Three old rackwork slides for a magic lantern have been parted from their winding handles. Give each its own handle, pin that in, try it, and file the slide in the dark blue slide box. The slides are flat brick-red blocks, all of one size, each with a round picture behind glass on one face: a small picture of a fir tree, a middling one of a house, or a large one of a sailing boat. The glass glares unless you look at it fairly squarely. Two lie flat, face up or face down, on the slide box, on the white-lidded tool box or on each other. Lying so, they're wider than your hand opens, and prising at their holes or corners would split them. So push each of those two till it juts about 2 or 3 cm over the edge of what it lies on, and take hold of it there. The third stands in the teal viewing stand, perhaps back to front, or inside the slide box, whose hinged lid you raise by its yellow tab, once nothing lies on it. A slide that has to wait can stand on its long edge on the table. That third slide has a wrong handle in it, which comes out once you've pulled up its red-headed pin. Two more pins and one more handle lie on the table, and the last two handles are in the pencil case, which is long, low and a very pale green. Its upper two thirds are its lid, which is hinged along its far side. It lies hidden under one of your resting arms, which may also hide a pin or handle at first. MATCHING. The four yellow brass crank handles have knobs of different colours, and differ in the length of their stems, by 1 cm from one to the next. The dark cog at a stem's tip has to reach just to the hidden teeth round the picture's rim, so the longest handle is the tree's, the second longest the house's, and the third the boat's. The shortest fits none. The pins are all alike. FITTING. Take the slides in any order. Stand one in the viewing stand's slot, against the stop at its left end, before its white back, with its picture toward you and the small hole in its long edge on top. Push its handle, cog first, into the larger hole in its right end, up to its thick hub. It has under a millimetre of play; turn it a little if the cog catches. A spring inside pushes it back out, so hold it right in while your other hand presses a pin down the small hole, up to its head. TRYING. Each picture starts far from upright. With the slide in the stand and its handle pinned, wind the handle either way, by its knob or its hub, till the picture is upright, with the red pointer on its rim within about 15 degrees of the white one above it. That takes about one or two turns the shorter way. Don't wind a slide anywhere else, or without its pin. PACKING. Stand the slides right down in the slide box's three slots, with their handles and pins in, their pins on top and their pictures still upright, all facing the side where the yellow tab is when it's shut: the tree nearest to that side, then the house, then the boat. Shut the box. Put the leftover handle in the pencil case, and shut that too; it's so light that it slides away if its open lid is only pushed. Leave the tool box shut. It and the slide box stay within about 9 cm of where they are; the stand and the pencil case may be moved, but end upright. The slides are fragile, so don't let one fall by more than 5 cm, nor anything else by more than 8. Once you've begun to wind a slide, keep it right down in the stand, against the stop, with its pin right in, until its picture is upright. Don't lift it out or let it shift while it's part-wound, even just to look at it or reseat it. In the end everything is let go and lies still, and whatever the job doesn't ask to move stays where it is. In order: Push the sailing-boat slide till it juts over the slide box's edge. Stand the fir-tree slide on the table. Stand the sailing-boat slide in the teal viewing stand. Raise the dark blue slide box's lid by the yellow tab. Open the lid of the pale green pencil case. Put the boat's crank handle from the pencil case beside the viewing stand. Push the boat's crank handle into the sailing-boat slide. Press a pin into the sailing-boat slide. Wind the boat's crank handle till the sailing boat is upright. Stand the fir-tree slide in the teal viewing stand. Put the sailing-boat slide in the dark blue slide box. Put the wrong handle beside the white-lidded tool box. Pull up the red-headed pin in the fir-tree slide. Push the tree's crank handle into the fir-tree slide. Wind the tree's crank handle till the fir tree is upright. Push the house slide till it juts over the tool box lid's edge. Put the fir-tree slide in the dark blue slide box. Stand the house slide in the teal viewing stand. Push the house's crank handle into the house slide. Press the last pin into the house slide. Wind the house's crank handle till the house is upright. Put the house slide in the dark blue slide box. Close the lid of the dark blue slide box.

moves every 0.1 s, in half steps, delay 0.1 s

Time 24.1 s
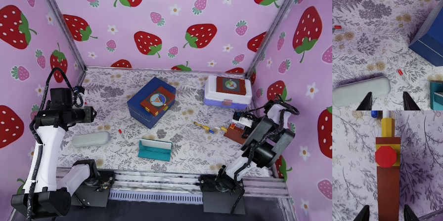C556 R602704353477597510551503586042 L420672361512579560599488495038

R504426494500504496500
R504436492500506494500
R498446492499518490500
R496450492499530484500
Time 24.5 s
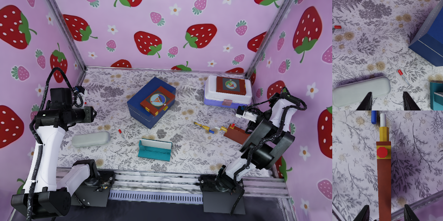C556 R603694353479597513552500585042 L420672361512579560599488495038

R488452495503542478500
R482452499505548474500
R474458499511552473500
R472466501513556475500
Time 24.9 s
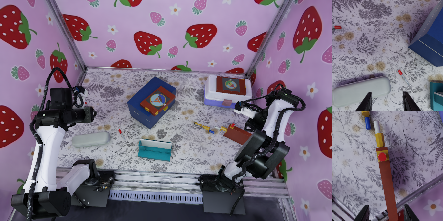C556 R599686353490598518565493576042 L420672361512579560599488495038

R468472506521556477500
R467472514529558479500
R463476518537556484500
R463474526544556490500
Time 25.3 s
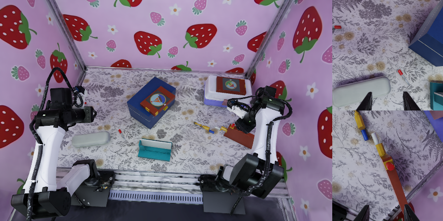C556 R589682352503596527577481560042 L420672361512579560599488495038

R461474530548552498500
R458474536552550503500
R456474540555546511500
R454472542559544517500
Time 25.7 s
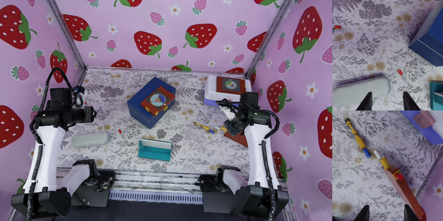C556 R578681352509590542586472543042 L420672361512579560599488495038

R454470546559542523500
R450468549560538529500
R449464551558536537500
R449464553556536541500
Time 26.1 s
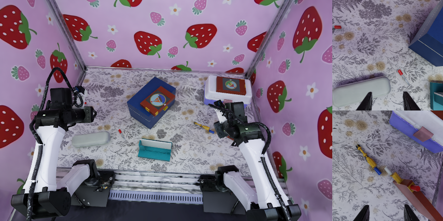C556 R567682353504581558593475528042 L420672361512579560599488495038

R447460553554534545500
R445460553553532549500
R445456551551530553500
R445456551549530558500
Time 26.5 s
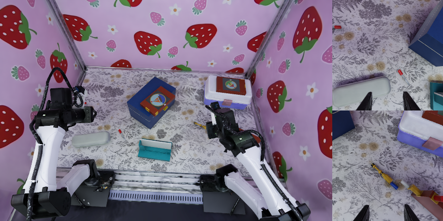C556 R557683355496571570598489517042 L420672361512579560599488495038

R443452551547528562500
R440450549545528564500
R440450549543528566500
R440446547542526568500
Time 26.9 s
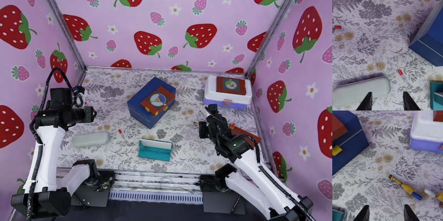C556 R547684357485561578599511510042 L420672361512579560599488495038

R440446547540526570500
R440446547538526572500
R438448547534526572500
R440444545534526574500
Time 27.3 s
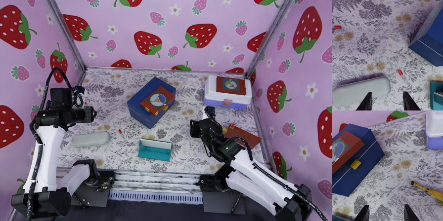C556 R537686360477550583594534505042 L420672361512579560599488495038

R440442545532526576500
R440440543532524580500
R442438543530524583500
R442438541528524583500
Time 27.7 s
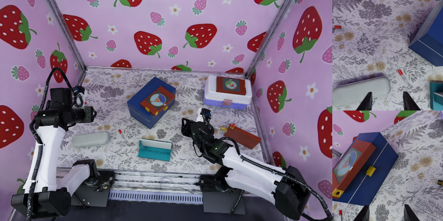C556 R527690363471541587583556501042 L420672361512579560599488495038

R442436539526522583500
R444432539526522585500
R446436539526522587500
R448440539524522587500
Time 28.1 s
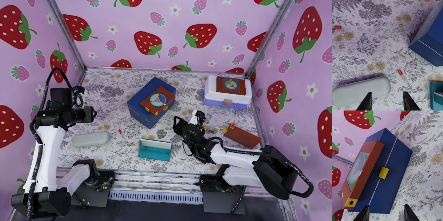C556 R517692367468532589565576496042 L420672361512579560599488495038

R448442539522522587500
R452438540522524587500
R466424534524520573500
R470418538526520571500
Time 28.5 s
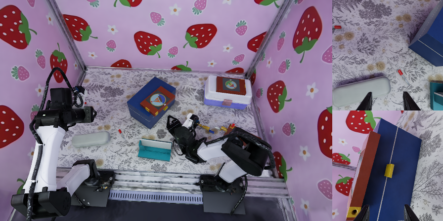C556 R509697371467524591544589492042 L420672361512579560599488495038

R476422535523518567500
R474440535519518559500
R481446525517514549500
R487444523518514545500
